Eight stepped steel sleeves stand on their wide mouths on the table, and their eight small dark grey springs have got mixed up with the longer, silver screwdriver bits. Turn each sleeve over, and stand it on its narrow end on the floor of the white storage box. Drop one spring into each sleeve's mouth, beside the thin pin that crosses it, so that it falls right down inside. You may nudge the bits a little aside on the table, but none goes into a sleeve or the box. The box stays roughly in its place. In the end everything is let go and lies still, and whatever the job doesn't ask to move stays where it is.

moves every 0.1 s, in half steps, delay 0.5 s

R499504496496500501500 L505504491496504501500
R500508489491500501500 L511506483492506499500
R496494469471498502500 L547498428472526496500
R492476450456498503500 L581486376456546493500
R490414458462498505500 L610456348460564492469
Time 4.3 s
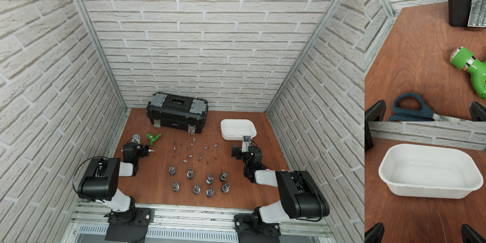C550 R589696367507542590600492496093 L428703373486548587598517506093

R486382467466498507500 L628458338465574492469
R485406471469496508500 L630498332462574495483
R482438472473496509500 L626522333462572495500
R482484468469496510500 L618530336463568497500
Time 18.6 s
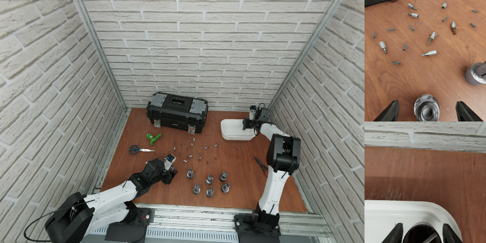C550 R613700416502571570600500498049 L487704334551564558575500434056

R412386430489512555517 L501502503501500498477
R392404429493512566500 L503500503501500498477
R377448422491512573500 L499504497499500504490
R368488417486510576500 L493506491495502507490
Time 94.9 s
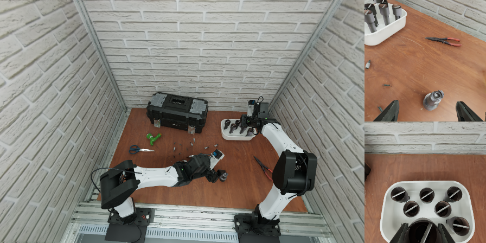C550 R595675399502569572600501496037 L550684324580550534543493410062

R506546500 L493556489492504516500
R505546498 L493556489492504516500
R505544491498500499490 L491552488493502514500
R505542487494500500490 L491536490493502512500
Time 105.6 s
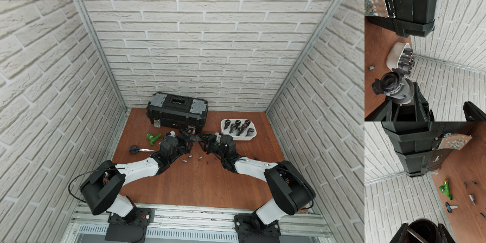C550 R525675369432525569500594466037 L512661362562518576499403524079

R600502534510470402490 L442584473486548616462
R602512535506472400490 L437594475485546620483
R605528538502474399490 L436596471480552616491
R612538538499478397490 L438590467478558609500
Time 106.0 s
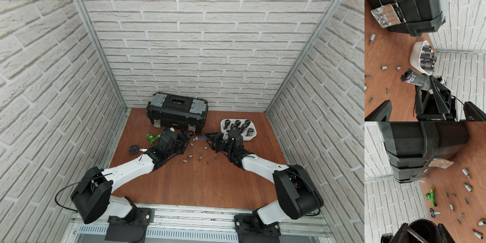C550 R538678372439543566529590468037 L510664361562543566542411518062

R615534539499480396490 L443592464472570596500
R618520545502482394490 L445598465470578585500
R613514553507484398490 L442628471465580579500
R610514561512486402490 L446650472462582576500
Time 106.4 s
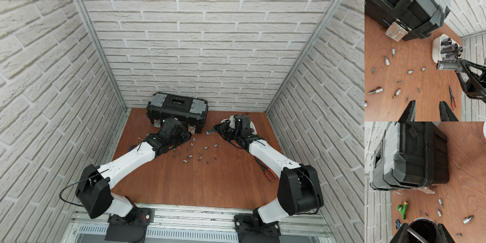C550 R552671383456559568569570483037 L508663362551565557578438501025

R585544554512490430490 L446668468458582574500
R560566547512496453490 L442670466457582574500
R533588531510498478490 L440664466457580572500
R516604514505500491490 L438658471460578571500
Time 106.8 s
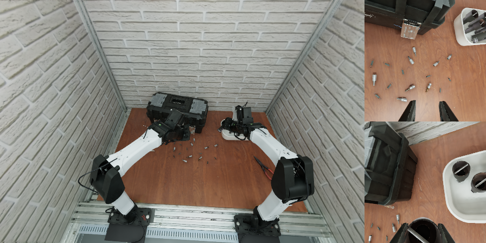C550 R567672392484571568595529492037 L505668365539582542592469475025

R512598502499502497490 L447646477467558556500
R511584500497502497490 L457636478472540543500
R509558503 L460604469475522529500
R511546504 L463578466477510522500
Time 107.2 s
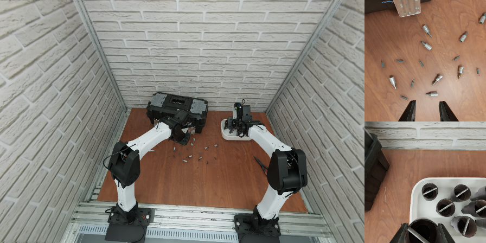C550 R576680399500570572600502498037 L502689366523595520583492445025

R511544498501504498490 L463554461478504520500
R512550491496504499490 L459548455478502520500
R512542490494504498490 L457548453475502521500
R510534489 L456548452475502521500
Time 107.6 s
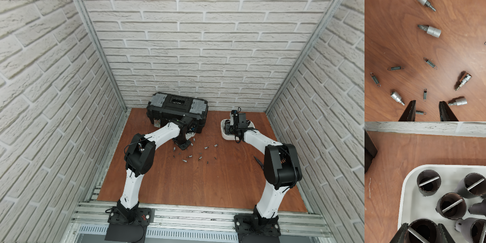C550 R576694399500572570600501499037 L500707367509599510569501428025

R512524491 L456548450475502521500
R512522491 L456548450475502521500
R510522491 L461544454476502519500
R510522491 L470528464480502514500
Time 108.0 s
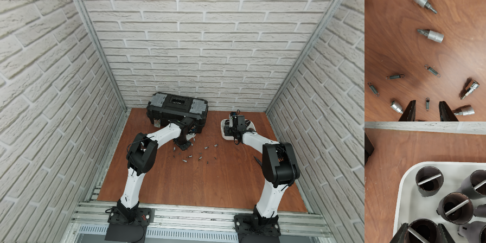C550 R577698399501571570600501499037 L501708369509599511568502427025

R510520491 L479512475487500508500
R508514495 L486500484494500504500
R507508498 L492496493
R505506498 L496494499
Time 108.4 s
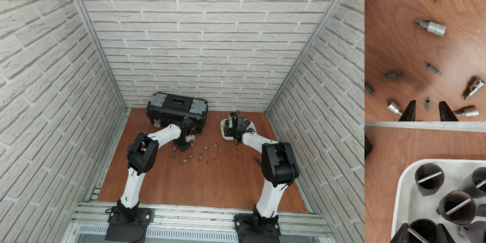C550 R577698399501571570600500498037 L499712366505600506568501427025

R503506497 L501490504
R501506496 L502490505
R501506496 L502490507
R501506496 L502490505
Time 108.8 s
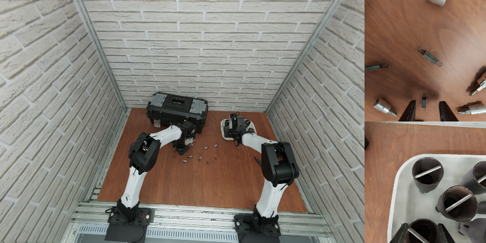C550 R577700398502572570600500498037 L496715362500600500567500426025

R501506496 L502492505
R501506496 L502492505
R501506496 L504492506
R501506496 L502492505
R501506496 L505492504
R501506496 L503492503
R501506496497500501514 L502492505503498499500
R501506496497500501514 L501494504503496499500
R501508496497500501513 L495498502501492498500
R498510495 L491498501501490498500
R493506489494498500500 L494508500501492498500
R495500485491498501500 L496520499
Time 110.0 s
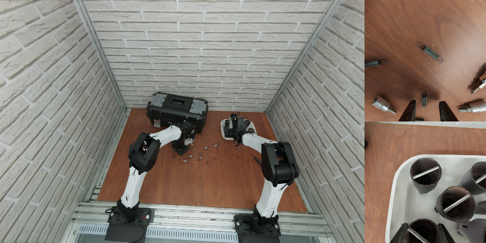C550 R578700398502572570600500497037 L496714362500600500567500426025

R495482483489498500500 L498528495
R495462483489498500500 L498530493
R495430483491498501500 L497528490
R497398484493498502500 L495522490495496502500
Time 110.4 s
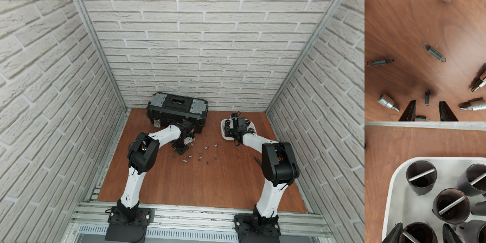C550 R579700399503571571600500496049 L495713363502600502569500428025

R526372480491496501500 L497518490495496502500
R557360472489496502500 L497518490495496502500
R583382477490498503500 L497518490495496502500
R588414479493500502500 L497518490495498502500
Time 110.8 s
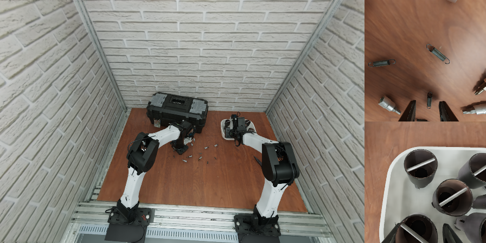C550 R579701397503576565600499497049 L495715363502600503569501428025

R553450483496498501500 L497518490495498502500
R517466487497496501500 L496516492
R495468492502492501500 L498514493
R486464497504490501500 L499512496
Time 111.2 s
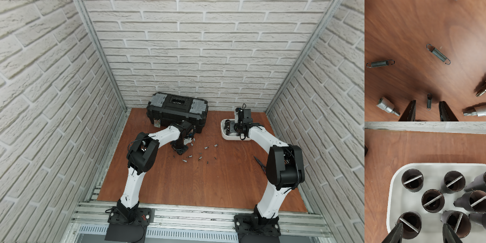C550 R588683397505576565600499493049 L495715363502600503570501428025

R485464499504492501500 L499512496
R484464498504492501500 L499510497
R484464498504492501500 L499508497
R485464499504492499500 L499504497
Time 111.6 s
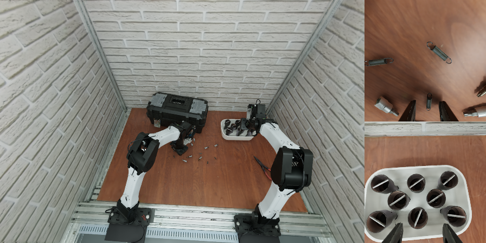C550 R598681396508578562599499489049 L494716363502600502570500429025

R490466498504494499500
R491472497504496499500
R492480497
R494490500
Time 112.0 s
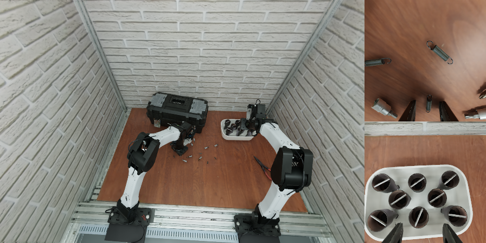C550 R597680396507578562599500490049 L494717362501600501570500429025

R496498501
R500504500
R500504500
hold
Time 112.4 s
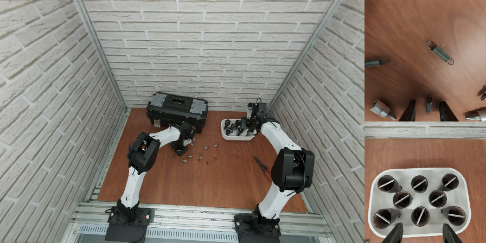C550 R597676395506577564600500492049 L494717362501600501570500429025

hold
hold
hold
hold
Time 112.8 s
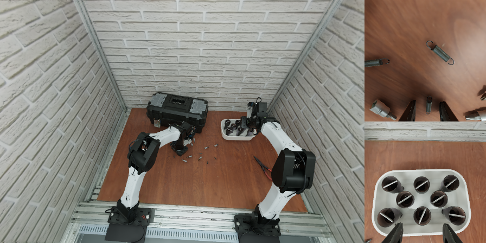C550 R596676395505577564600500492049 L494717362501600501570500429025

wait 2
L500500500500500500476
L500500500500500500476
L500498500500500500491
R501502503
R484514473484492498500
R465522443470484495500 L500500500
R427524395446470491475 L496482494497500503497
R398516357430458488475 L490466488494500504497
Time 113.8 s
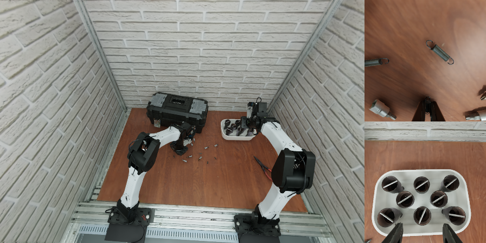C550 R596676395505577564600500492049 L494717362501600501570500429004

R380504344427452484486 L491442484494500504497
R377500339427450484500 L498420487500498500497
R378528348430450483500 L511412464508496495497
R379558357431452484500 L515410433514492490497
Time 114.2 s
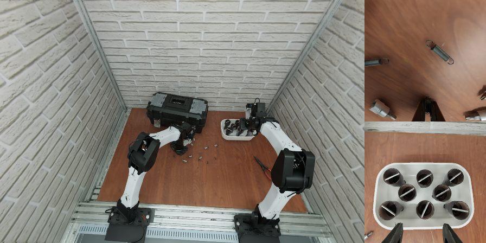C550 R591679390503583555600498498039 L494717362501600501570500429004

R397602391443460486500 L518442415515496488497
R415630423453468488500 L524480421515498488497
R455644460473482492500 L519514458510498491497
R480646491487492495500 L512528485506498494497
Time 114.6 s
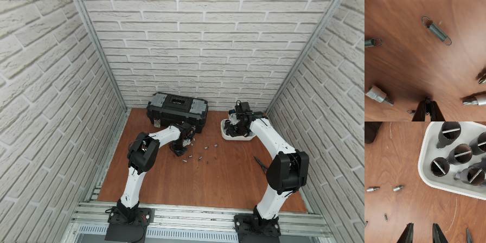C550 R568677372496596529596496527025 L492713359498600496571499429004

R499632497492498497500 L511512504506498494497
R501618498492498497500 L511500506506498496497
R507586488491498497500 L510492508504498495497
R511560481487498495500 L509490505
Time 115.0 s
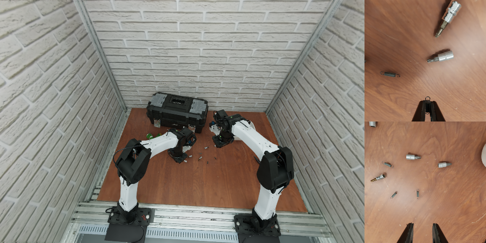C550 R550692358498600508588498547025 L492710343499600499570500429004

R512538479489500496500 L510496508
R512530479489500496500 L511502510506498496497
R513530477487500495500 L510514512506498496497
R513526477487500495500 L509524510506498496497
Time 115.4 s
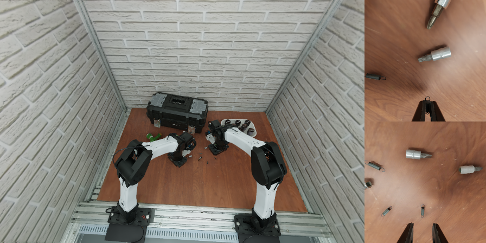C550 R550709358499600505588498548025 L492712342500600499570500429004

R512524479487500495500 L506520506503498499497
R512524479487500495500 L505514504
R512526479487500495500 L507506505
R512524479487500495500 L507502505
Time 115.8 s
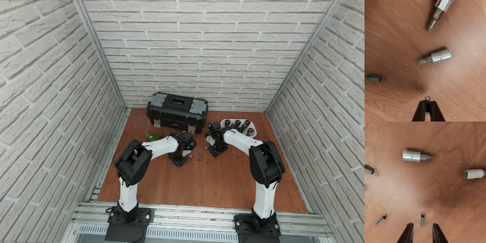C550 R550710358499600505588498548025 L493713342500600500570500429004

R509518482491498497500 L507500505
R507508486492498497500 L507500505
R503500491 L505500504
R501498496 L506500502
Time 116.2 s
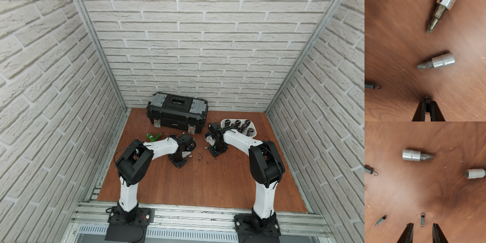C550 R550711358499600505588498548025 L492716342501600500570500429004

L504500501
L504498501
L503498503
R499498504 L503496503
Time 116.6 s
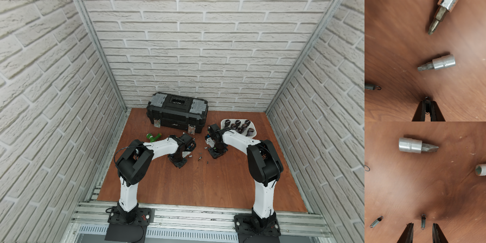C550 R551713355501600501587499549025 L493716343501600501571500430004

R499498504 L501496503
R499498504 L501496503
R499498504 L503496503
R499498504 L503496503
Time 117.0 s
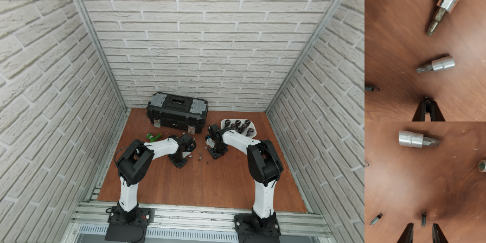C550 R551714355501600499587499549025 L493716342501600501571500430004

R499498504 L501498503
R499498504
R499498504
R499498504
R498502506504502501500 L498500499497502501518
R499506508504504501500 L498500499497502501518
R500516506504508501500 L498500499498502499514
R501526503504512501500 L498502499
R503528497500510500500 L495490492497500503500
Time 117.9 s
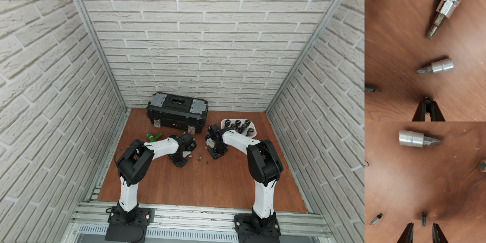C550 R551714355501600499587499549025 L493716343501600501571500430004

R509526488496508499500 L488478485494500504500
R509518488496506499500 L489456494497498503500
R507514488496506499500 L493438508501496498500
R507512488498506499500 L497434567517484487500
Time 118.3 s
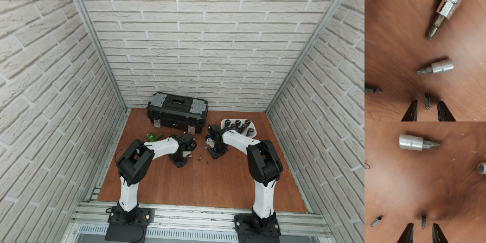C550 R551714356500600501588499548025 L493716343501600501571500430021

R506512489 L499434616532472477500
R506512489 L489450672546456468500
R505508491 L486466710554444462500
R503506492 L483496700550446467500
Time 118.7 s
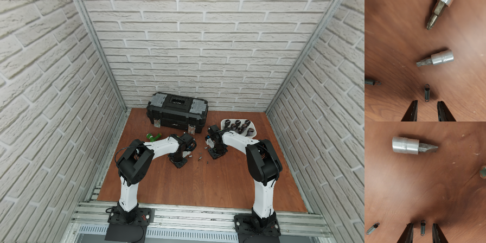C550 R551716356501600501588499547025 L492713342498600498571500430021

R502504494 L486524682544452471500
R504504495 L489534613525468484500
R504502495 L489526560512482491500
R502504494 L497502533508490495500
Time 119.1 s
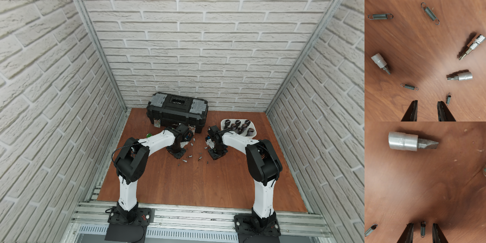C550 R551717355501600500589499546025 L490707362508599514582501443021

R504502495 L502488529510494495500
R503502497 L504486525510496495500
R501502496 L503488522508496495500
R501502496 L501490522508496496500
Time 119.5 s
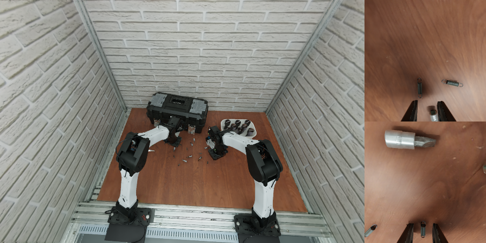C550 R551717355500600501590499545025 L486714380512596527591500460021

L501490520508496496500
L500492517508496496500
L498494512505496498500
L497496508
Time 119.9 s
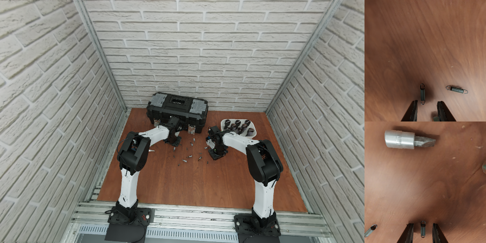C550 R551717355500600501590499544025 L487713381512595528592500460021

hold
hold
hold
hold
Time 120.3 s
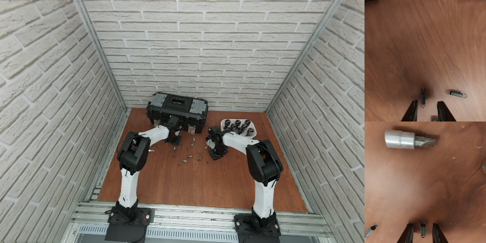C550 R551717355500600501590499544025 L487712383513594531592500461021

R501502498498500499475 L500502500
R501502498498500499475 L501506503501500498500
R501502498498500499491 L501516504503498499500
L498526506
R500504500 L496530499497496501500
